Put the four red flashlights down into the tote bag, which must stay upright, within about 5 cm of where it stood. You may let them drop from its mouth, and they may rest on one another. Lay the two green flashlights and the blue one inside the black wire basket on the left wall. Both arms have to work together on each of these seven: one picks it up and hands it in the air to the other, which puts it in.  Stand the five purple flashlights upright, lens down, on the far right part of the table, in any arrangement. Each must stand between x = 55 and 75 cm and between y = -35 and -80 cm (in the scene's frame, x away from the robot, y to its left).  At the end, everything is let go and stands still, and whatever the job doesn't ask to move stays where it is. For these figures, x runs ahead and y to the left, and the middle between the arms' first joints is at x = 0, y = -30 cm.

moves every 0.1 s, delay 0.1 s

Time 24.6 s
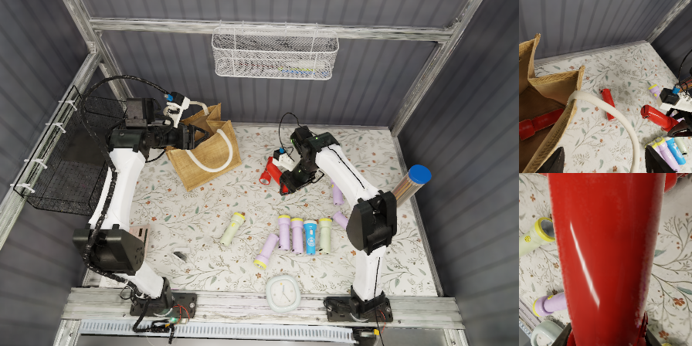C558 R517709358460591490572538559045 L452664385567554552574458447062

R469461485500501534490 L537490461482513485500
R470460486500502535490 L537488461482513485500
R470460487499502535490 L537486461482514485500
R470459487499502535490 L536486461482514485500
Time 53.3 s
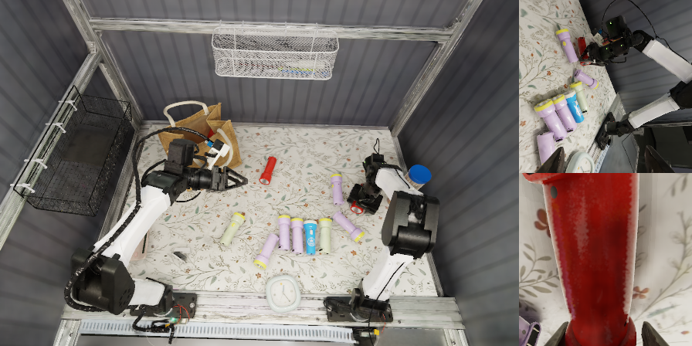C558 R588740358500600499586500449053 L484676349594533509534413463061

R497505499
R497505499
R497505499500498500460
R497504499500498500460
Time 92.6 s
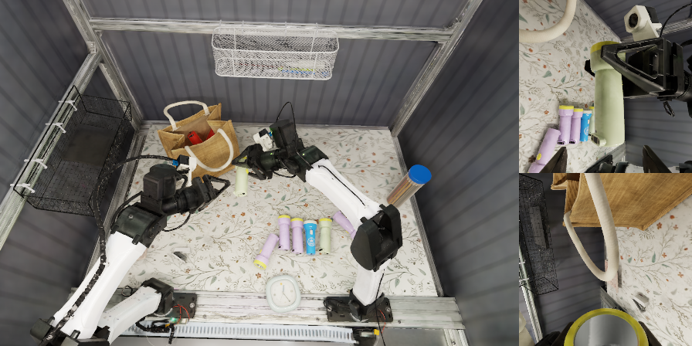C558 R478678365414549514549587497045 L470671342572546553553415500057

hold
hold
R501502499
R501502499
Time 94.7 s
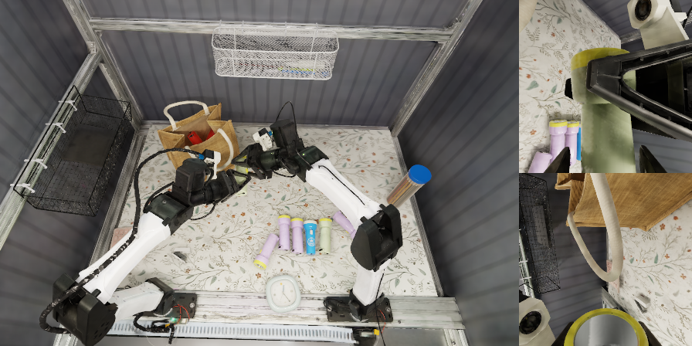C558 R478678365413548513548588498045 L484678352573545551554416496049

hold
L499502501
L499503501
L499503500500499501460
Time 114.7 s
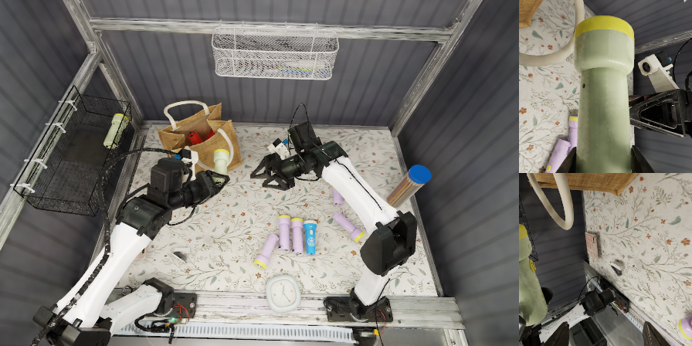C558 R496683352421561497561579497055 L467668347562552558564423501038

R541530480502500481500 L461490493497506519490
R532522483502499486500 L473497491496506515490
R534522484502499486494 L474498493498506515490
R537525483502500484494 L471497496499505516490
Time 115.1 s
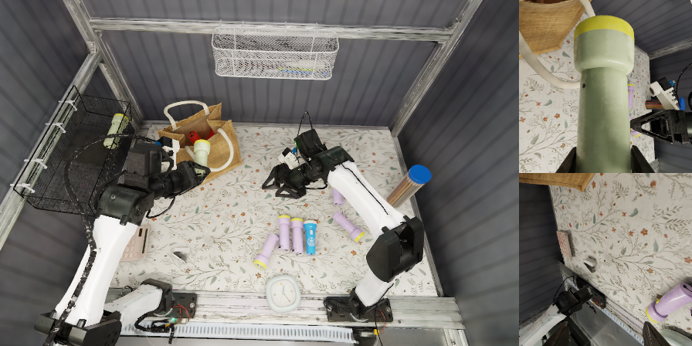C558 R503690349430571498571570497054 L456664349554560559574433501038

R541529481501500482500 L466491502501504517490
R543530480501500481500 L462489506503502519490
R543530480502500481500 L462491507503502520490
R543531480502500481500 L461494507503502520490
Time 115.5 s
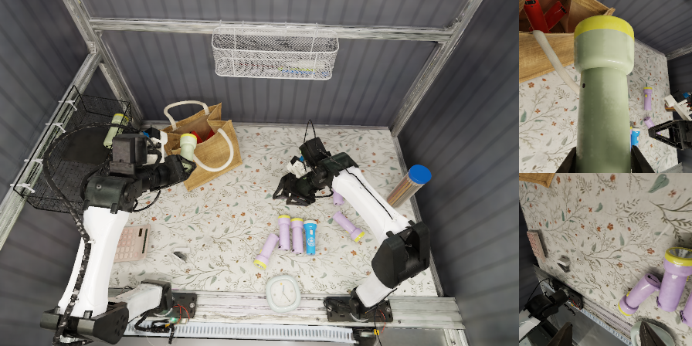C558 R513698344441581498581559497050 L445660353544566561583444500038

R544531480502500481500 L458495508502501520490
R544530481502500480500 L457495507502501521490
R544530482501500480500 L458494506501502521490
R544530481501500480500 L457493503500502521490
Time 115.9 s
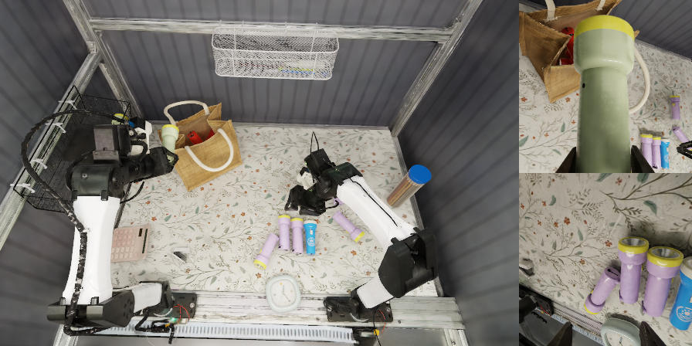C558 R524708339458591499591542496050 L430657358528570565593462500038

R545530481501500480500 L456494501499502521490
R544530481501500481500 L456495500499502521490
R540526484502499482500 L455496497497502521490
R537523486502499484500 L455496496496502521490
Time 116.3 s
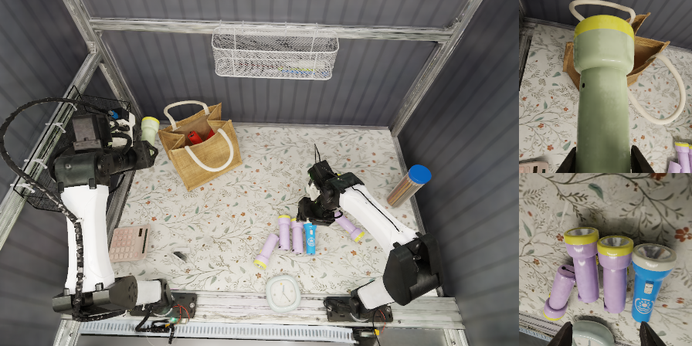C558 R534716334472596498596528495050 L418655361515572567598478501038

R534521488503499485500 L454496494495502520490
R526514490502500489500 L470499493496502515490
R518508493502499493500 L470500491494503514490
R512503495501499496500 L467499489493503515490
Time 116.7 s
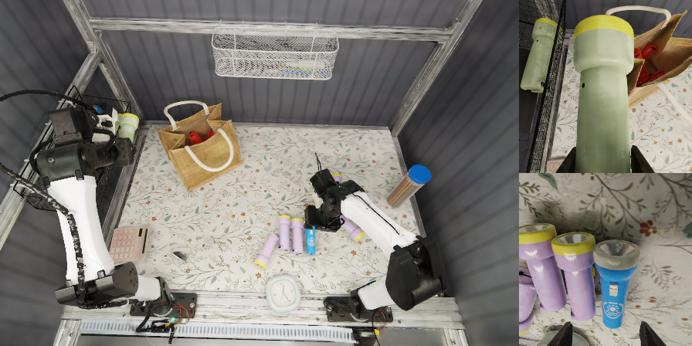C558 R541722331484599499599516496050 L404653361502575567600496502038

R510502494500499497500 L458497489493502517490
R510502493500500497500 L468499490494501513490
R509502492499500497500 L471501487492502513490
R508501493 L470500485491503513490
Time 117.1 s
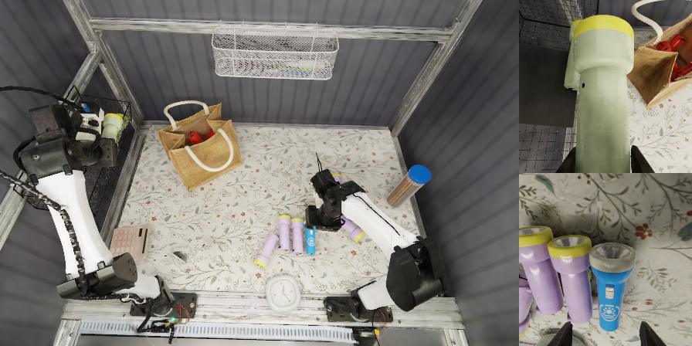C558 R542722332485599501599515496050 L393651360491576564599510503038

R505501495 L466499484491502513490
R504501495 L468500485491502512490
R502501496 L483503489492502508490
R501500497 L487503490493503506490
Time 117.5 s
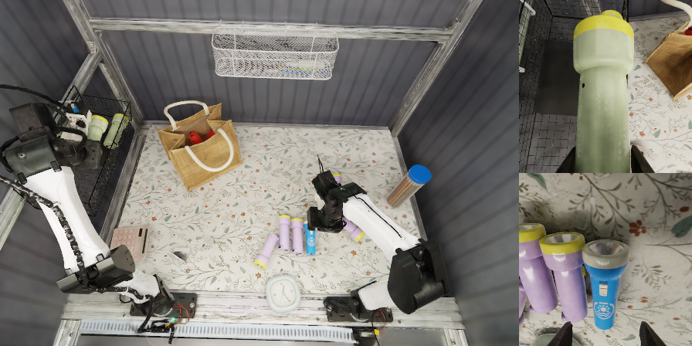C558 R543723331486599501599514496050 L382650358481577560597523502038

L488503489494502505490
L486501489494501505490
L488501490495501504490
L490501492495501504490
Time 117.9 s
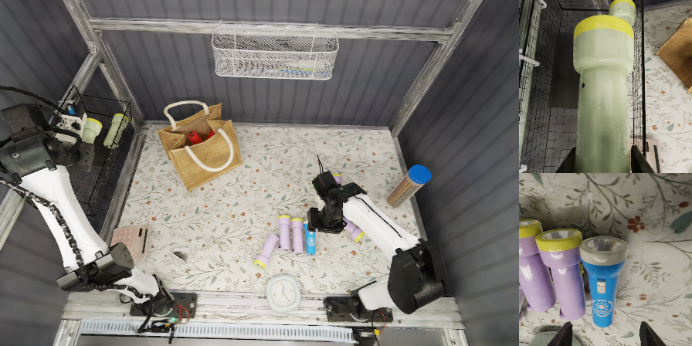C558 R543723330487599500599513496050 L377650356476578557596529500038

L491503492495501503490
L492503492495501503490
L492502493495501502490
L493502493496501502490
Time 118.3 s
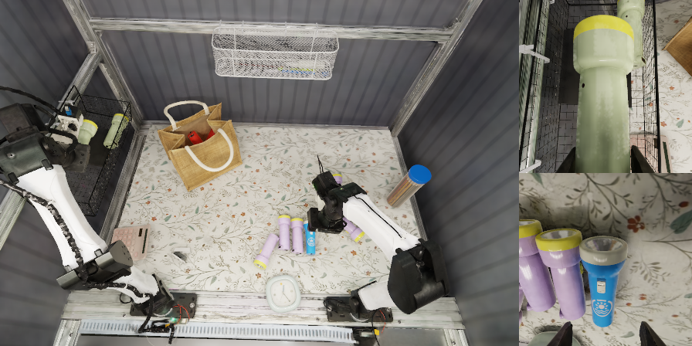C558 R543723330487599500599513496050 L375650355474579556595532499038

L495502494497501501490
L498503495497501500490
L500503496497501499490
L501503496
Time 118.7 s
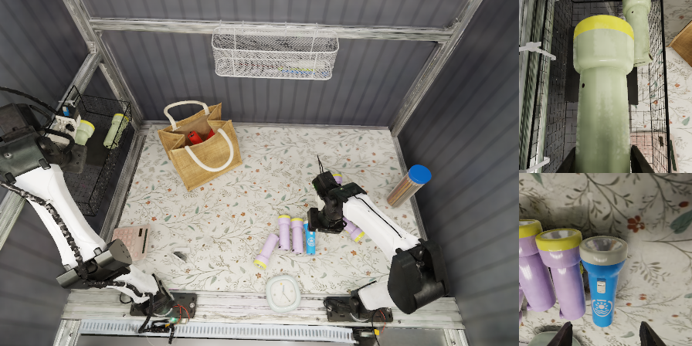C558 R543723330487599500599513496050 L373650354472579555594534499038

L501503496
L501503496
L501502497
L501501498
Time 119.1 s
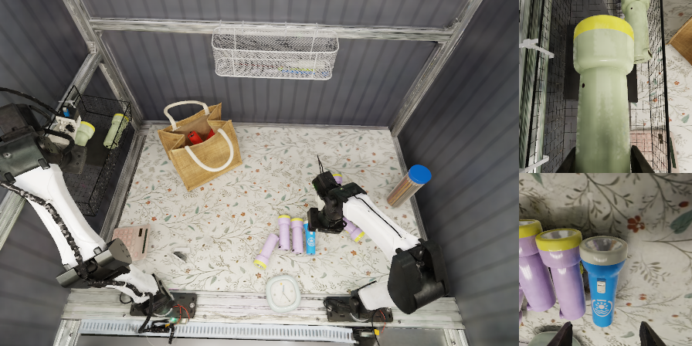C558 R543723330487599500599513496050 L373650353473580554594534498038

hold
hold
hold
hold
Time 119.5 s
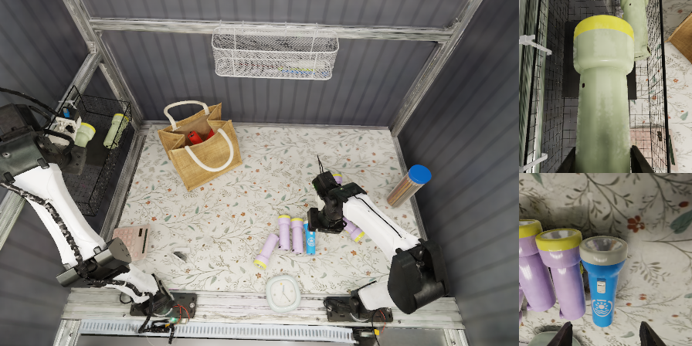C558 R543723330487599500599513496050 L373650353473580553594533497038

hold
R499506501
R498512500
R496522500
R495530499
R494534500500501500500 L496509501
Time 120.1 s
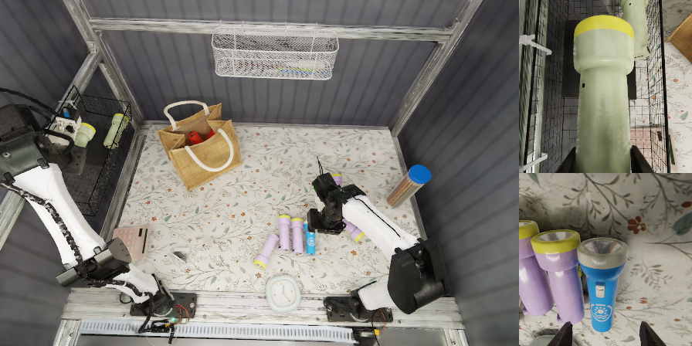C558 R543726330486599500599514496050 L373650353473580553594533497038

R493535501 L493518501
R492532502 L488531501
R492529503 L486532501503500502490
R493521504502501501500 L489516503505501505490
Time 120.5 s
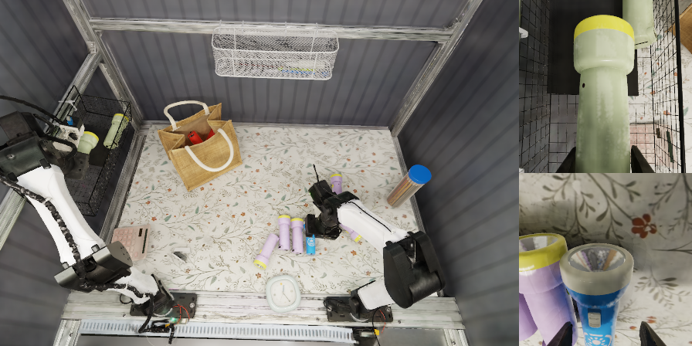C558 R542734329487599499599513495050 L371660352476584548596529497038

R495518503 L489510505507501506490
R496516502 L489508506508502506490
R496514500 L490511503506501504490
R497512499 L492510503505501504490
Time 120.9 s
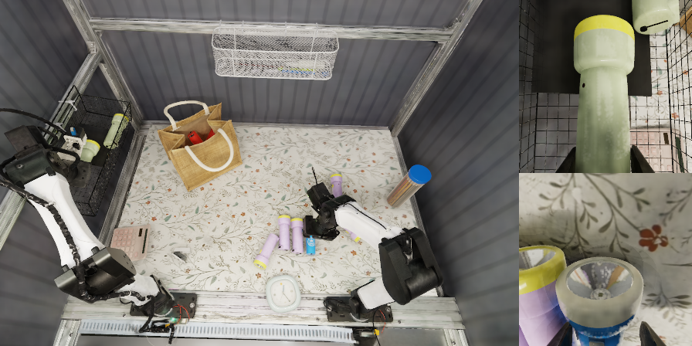C558 R541738330486599502599515494050 L367668352475583550595530497038

R498509498499500499492 L495502504504501504490
R499508497498500499492 L498501501502501503490
R499508497
R499508497
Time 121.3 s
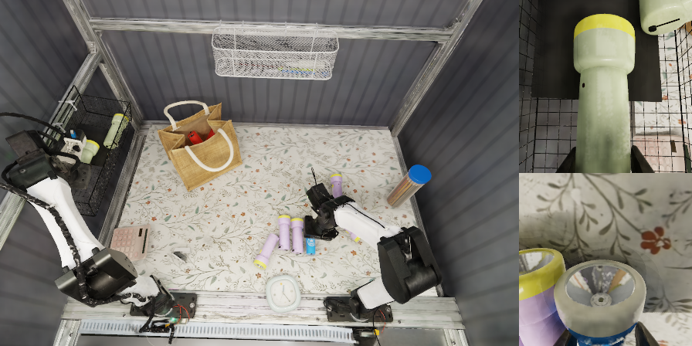C558 R541739330486599502599514494043 L366670354474581553595532497038

R499507497
R500504498
R500502499500500500460 L501500498500500501516
R500501500500500500460 L501500497500499501516
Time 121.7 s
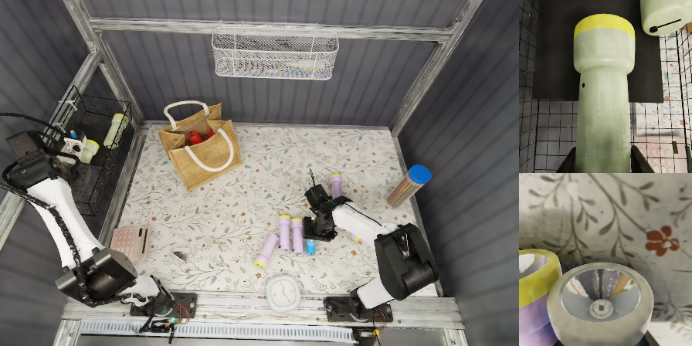C558 R541740330486599501599514494039 L366670354474580554594533497038

R500501499500500500466 L501500497500499500515
R500501499500500500466 L500500498
R500501499500500500466
hold
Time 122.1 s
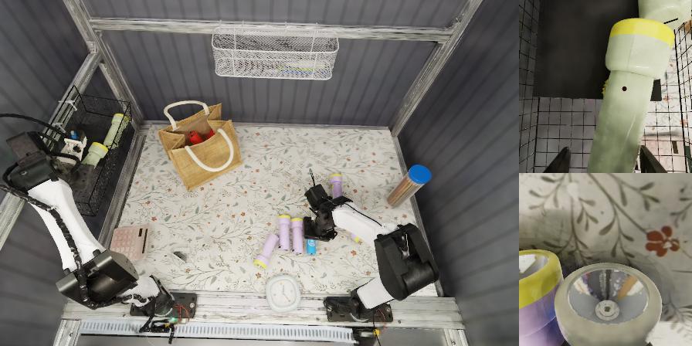C558 R541740330486599501599514494034 L366670353473580554594533497053

R501497498 L503490499
R502494498 L507479499
R502489499 L512466500
R502484499 L515463501
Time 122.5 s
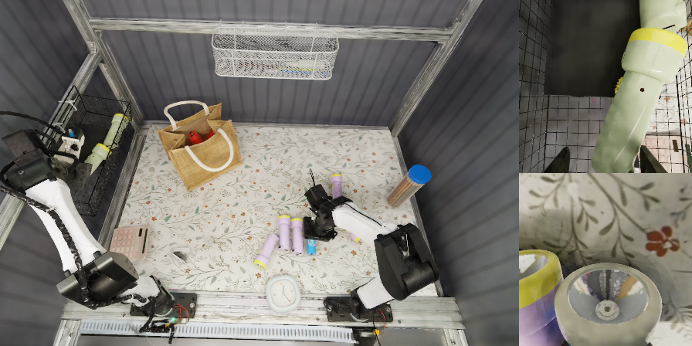C558 R541740330486599501599514494034 L366662353470577556593537499053

R503482499 L517476502497500496500
R504470501 L524482503497500492500
R503460505 L530485504497499490500
R502448507503499502490 L539490511501499487500
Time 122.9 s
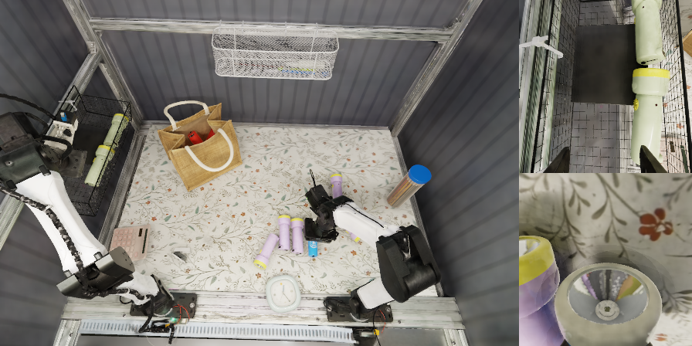C558 R542738328487599498599513494034 L370651354470576558593537499053

R503443506503499502490 L544498513503499484500
R505450502 L539507512502498484500
R501454501500499503490 L541507512505498483506
R496457501499499505490 L545506513507498482506
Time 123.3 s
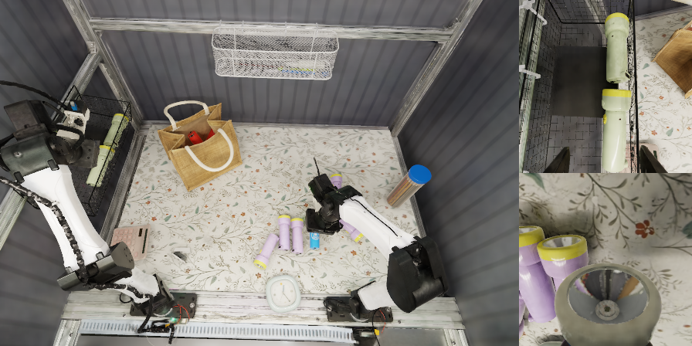C558 R541725331486599501599514494034 L382648358478576561596528499054

R491457503499499507490 L546503514509498482500
R480458506499499512490 L547499516511499482500
R472461508499498515490 L546499516511499481500
R468467508498498516490 L545500515510499481500
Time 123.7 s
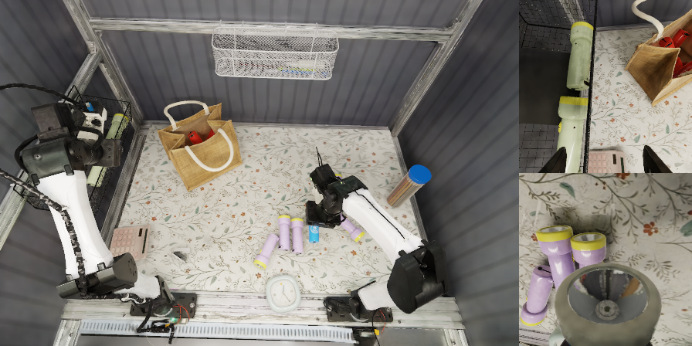C558 R538714333480598502598520495034 L395651360490576564599513501058

R463470509498499517490 L545500513510499480500
R459470509498499518490 L545500511509500480500
R456468510498498520490 L545501509508500480500
R454466513499499521490 L546500508508500480500
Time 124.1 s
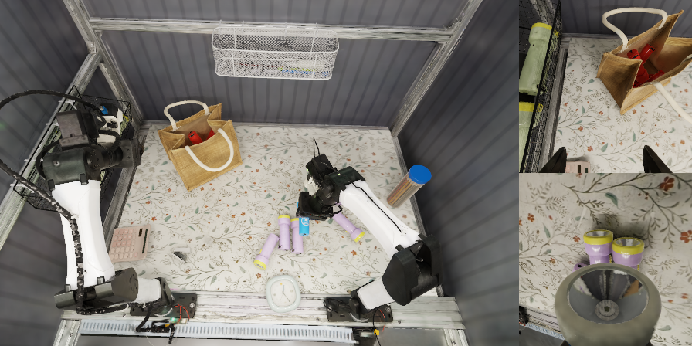C558 R528708337467594500594533496034 L409653362502572569600496501058

R454465514499499522490 L546501506507501479500
R454465514499499522490 L545502504506501479500
R452464515500498522490 L544501502505501479500
R451463516501498523490 L545502500504502479500
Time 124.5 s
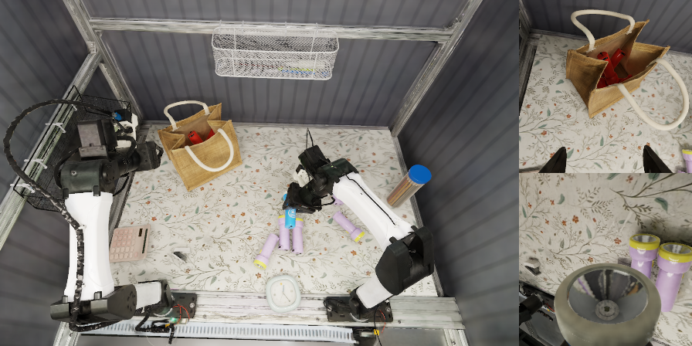C558 R515701341451587498587549495034 L424656361517568572597476500058

R451462516502498523490 L545502498503502479500
R452460517502499524490 L544503496502502479500
R451459518502499524490 L543504494501503479500
R451458518502498524490 L542504493500503480500
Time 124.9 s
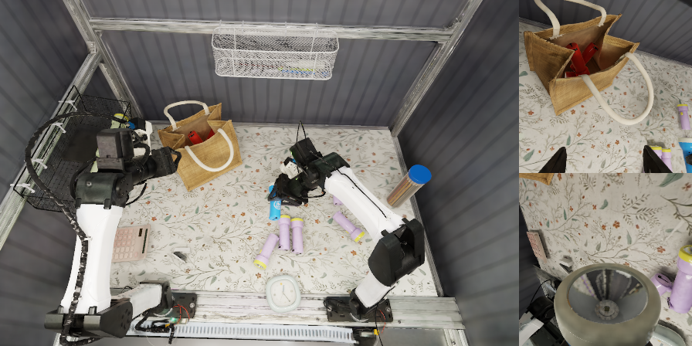C558 R505696345439579497579561495034 L435658358529564571592461498058

R451457518502498524490 L541505491499503480500
R451456518502498525490 L541505489498504480500
R452456518503498525490 L540506488498504480500
R454456517503497524490 L541506485497504479500
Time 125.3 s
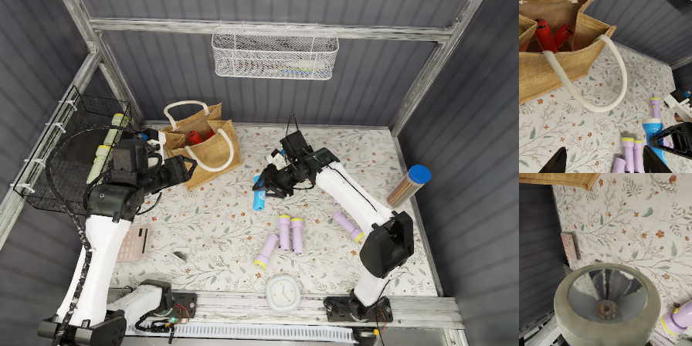C558 R492690350427568497568573494034 L446662354542560568584446496058

R456455516503497524490 L542507482496505478500
R463457514504497521490 L537505484496504480500
R475463510504498517490 L534505484495504481500
R484468507505498513490 L531504485495504483500
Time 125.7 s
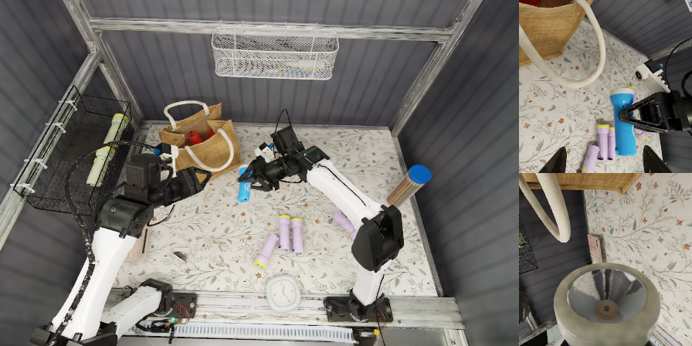C558 R481685354417556496556583493034 L458667346556554563572430497058

R490472505505498510490 L529505485495505484500
R492474504506497509490 L525503487495504486500
R493475503506497508490 L521502489496504488500
R493476503506497508490 L518500491497503490500
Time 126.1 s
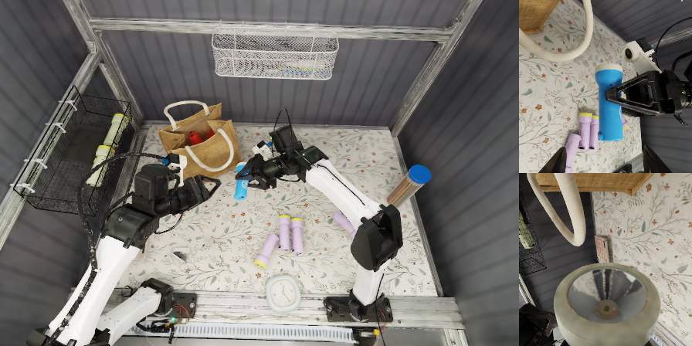C558 R480683355416553496554584492034 L464669342563551558564423499058

R494479503505497507490 L516501492497503492500
R496486502504498505490 L514501492497503493500
R499493501502499502490 L513501493498503493500
L512502493498503494500
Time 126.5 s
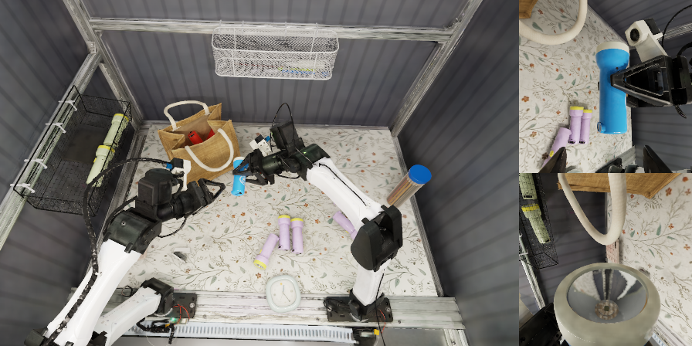C558 R478678356412548497548588498034 L467670339567549556558419501058

L513501493498504494500
L512500494498504495500
L510499496499503496500
L508499497499503497500
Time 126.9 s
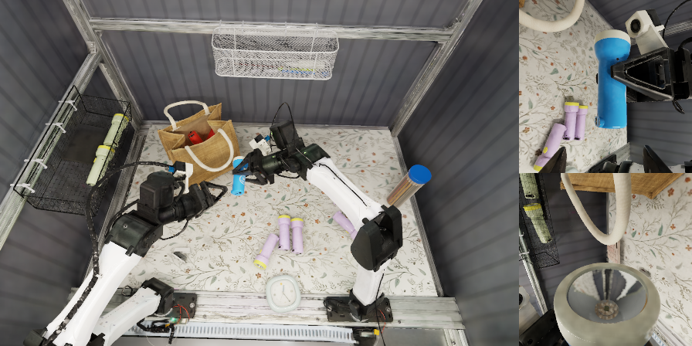C558 R478677356412548497548588498034 L468671338569547554556417501058

L507499497499502498500
R501502500 L506500498499502498500
R501502500 L506500498500502498500
R501502500 L504500499
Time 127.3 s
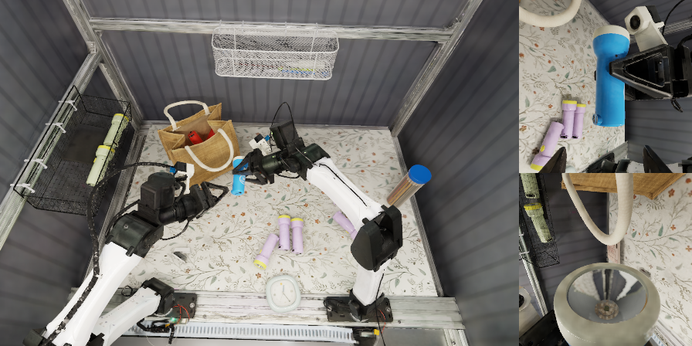C558 R478677356412548497548588499034 L469671337570547554555416501058

R501502500 L503500499
L502499499
hold
hold
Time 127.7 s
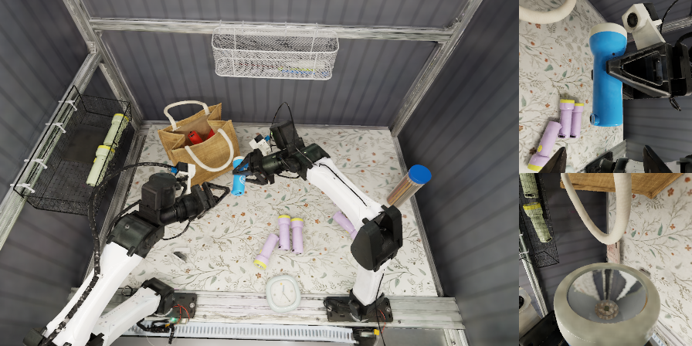C558 R478677356412548497548588498034 L470671337571546553554416501058

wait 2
L506504505
L513508510
L521513518
L524517525500497501500
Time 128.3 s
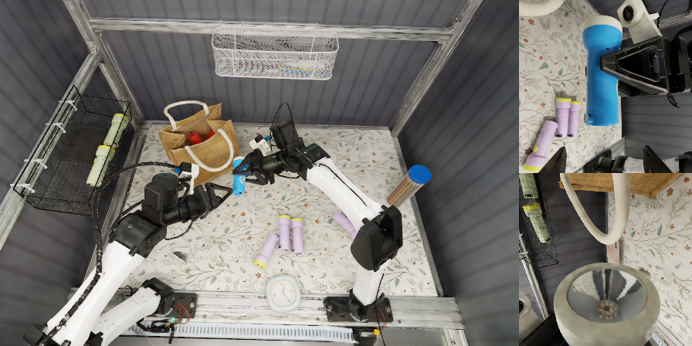C558 R478677356412548497548588498034 L473672337573545551553415499058

L522515526501495501500
L518512525502494501500
L512504522504494500500
L508502519503495500500
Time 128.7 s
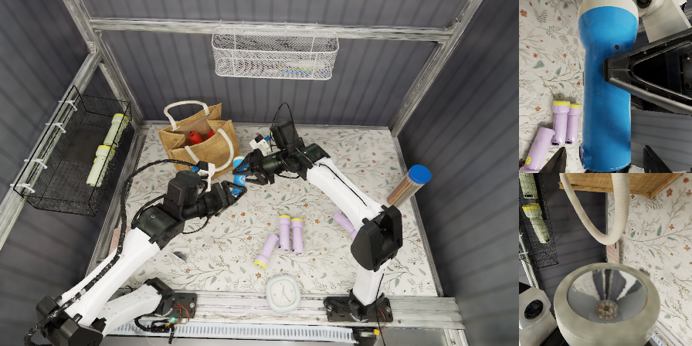C558 R478678356413548497548587498034 L482678342573547550554416501058

L503502514502496500486
L500502510501496500486
L499501507501497501492
L499500506501497501500
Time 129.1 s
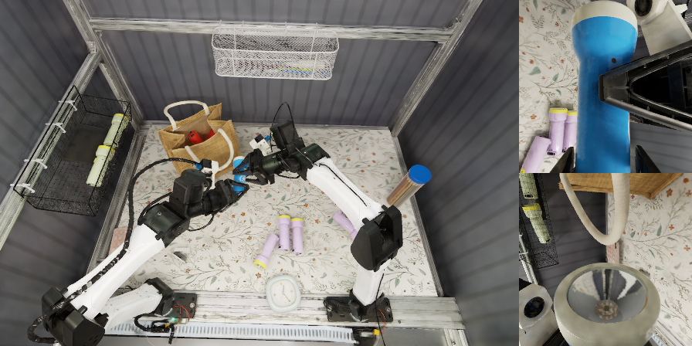C558 R478678356413548497548587498034 L484678344572546552553416501045

L499499506
L499500506
L499500505501498500460
L499499504501499500460
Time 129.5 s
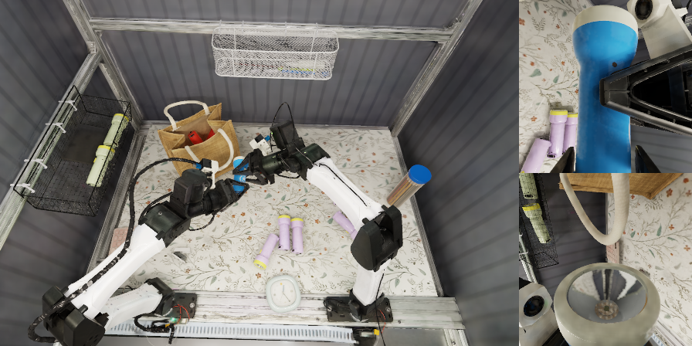C558 R478677356413548497548587498034 L483679345571546553554416501042

L500497503501499500462
L500497502501500499463
L500497502501500499463
R500501499500500500522 L500497502
R500501499500500500522 L500497502
R500501499500500500520 L500497501
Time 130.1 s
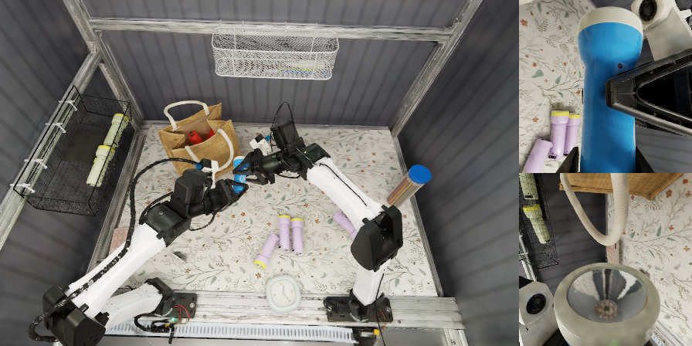C558 R478677356413548497548587498055 L484679346571546553554416501038

L500497499
L500497499
L500498499
R509497500 L497497498
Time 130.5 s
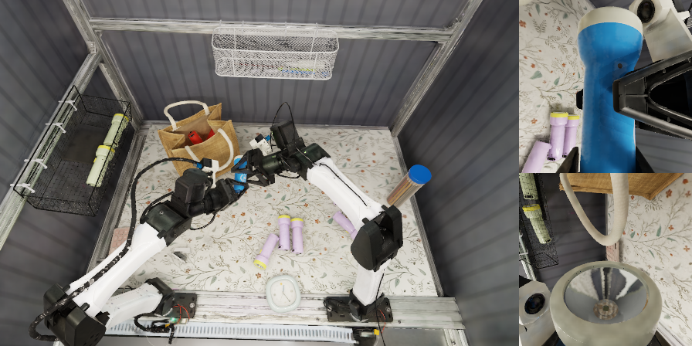C558 R478678356413548497548587498055 L484679346571546553554416501038

R519493501 L495495496
R533493502502501496500 L488490494501500502490
R545494503503502494500 L481486492500500504490
R542494500503502494500 L482486492500500505490
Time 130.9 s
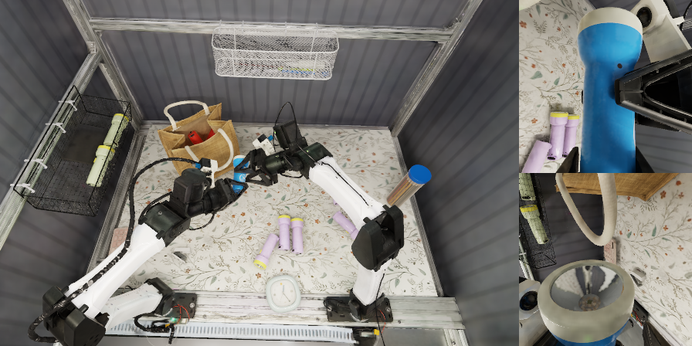C558 R482678356413549497550587499055 L483678345571547553554416501038

R545505502503504490500 L472478495502499508490
R544516501504504486500 L468476494501501512490
R541520500504503485500 L466480493499502515490
R543520501505504484500 L466483491498503517490
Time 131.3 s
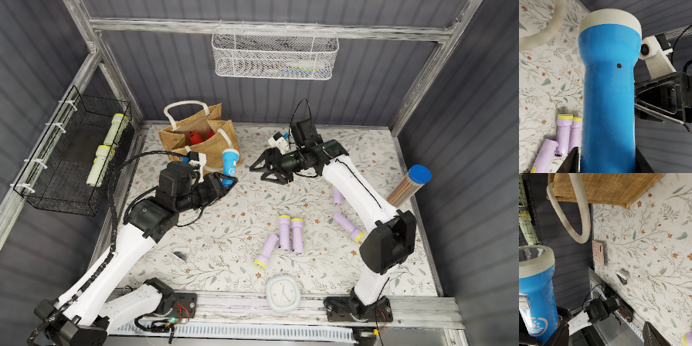C558 R494679358417556502556583500055 L474669346566548557558419501038

R544520502507504484500 L466491490495504519490
R545520502507504484500 L465495490493504521490
R547521503508505483506 L463495491493504522490
R548522504508505483506 L463495491494505522490
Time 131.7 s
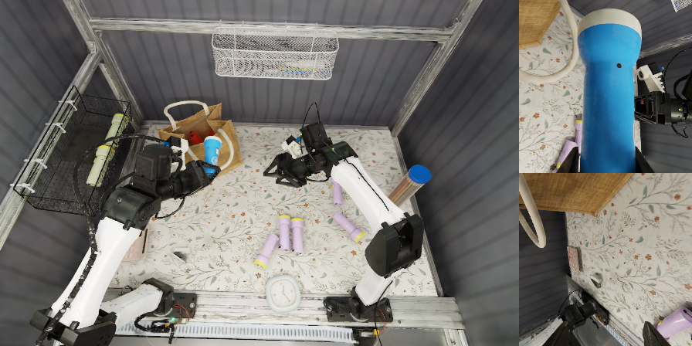C558 R505686359427568509568574501056 L463659348558556560570428500038

R546521503507505483500 L464497491494505520490
R546520504508505483500 L465503493495504520490
R546520505508505482500 L466506496497504520490
R545520505508504483500 L469508498498503519490
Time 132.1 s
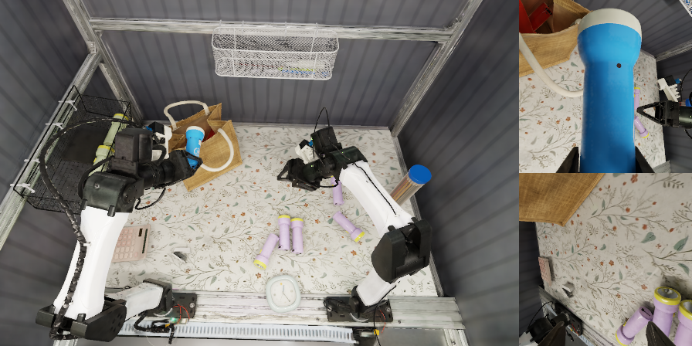C558 R519695360441579517580560501060 L450653351546565561582443499038

R545519507508505483500 L467508503500502520490
R546520508509505483500 L466507505501502520490
R544518508509505484500 L466507507501501519490
R545517509510505483500 L464506507502501520490
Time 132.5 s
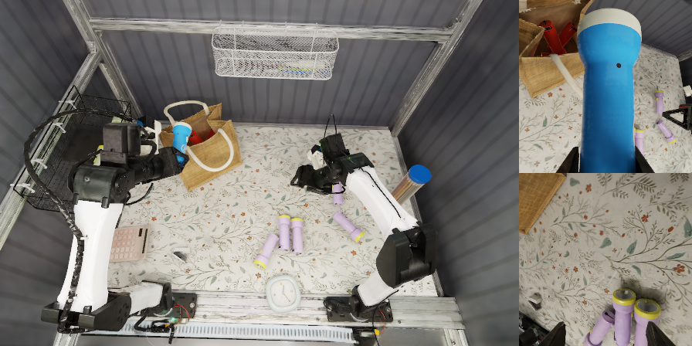C558 R531703360455586523588547499060 L440653354534569565590457498038

R545516510510505483500 L464505507502501520490
R544515510510504483500 L465504506501501519490
R545516511510505483500 L464503505500501520490
R546516511510505483500 L462503504500501520490
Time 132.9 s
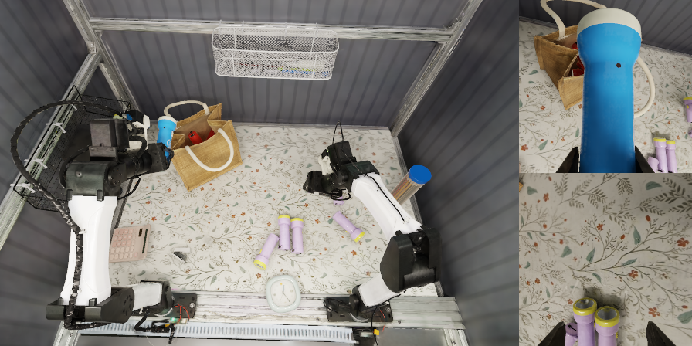C558 R542710361468590529594534498060 L430652358522569568596471498038

R545515511510505483500 L463504502499500520490
R545515512510505483500 L462504501498500520490
R546514513511505483500 L462503501497500520490
R544513512511505483500 L462502500497500519490
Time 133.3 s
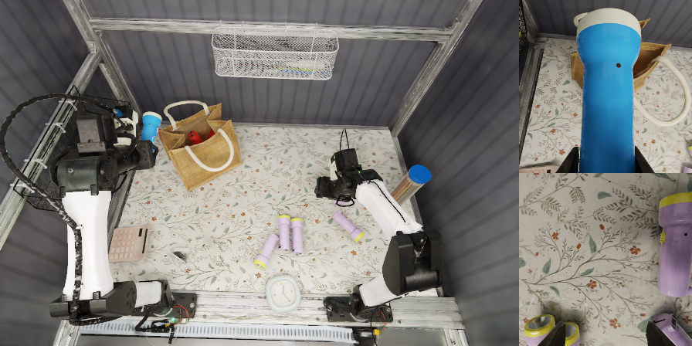C558 R554717362483592535598520495060 L419651361509570571599489499038

R543512512510505484500 L459503498495500521490
R541510513510505484500 L456503496494500522490
R534505512509504487500 L463503495494501519490
R524500509507503491500 L461503493493500519490
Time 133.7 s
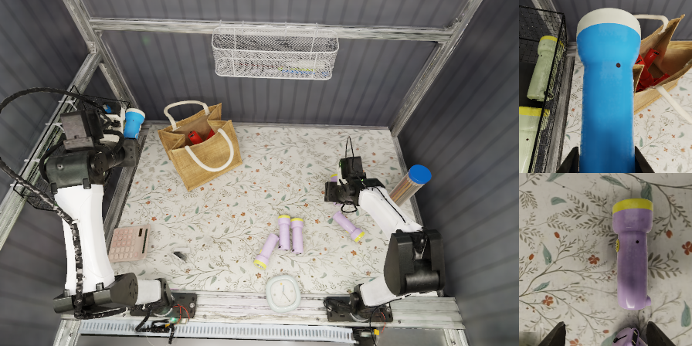C558 R564724364498591541600506492060 L406650362494570571600508502038

R515495507505502494500 L460502491492500520490
R510494505504501496500 L464502492492500517490
R509495503503502497500 L462502490491500518490
R508495501502502498500 L460503488489500518490
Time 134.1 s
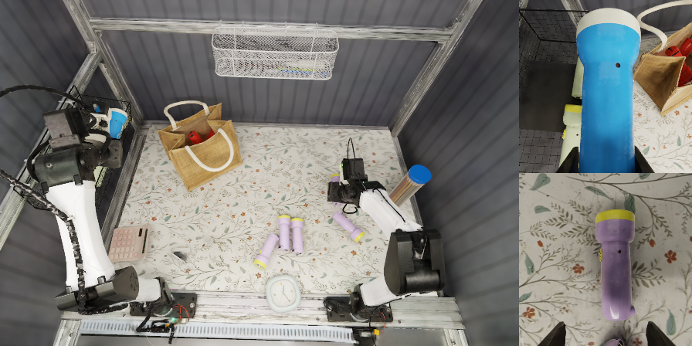C558 R567725365502590545600501492060 L394649361480569569597525503038

R508496500 L464503488489500516490
R506496500 L465503486489500516490
R504497499 L470503485489500514490
R502499499 L471503485489500513490
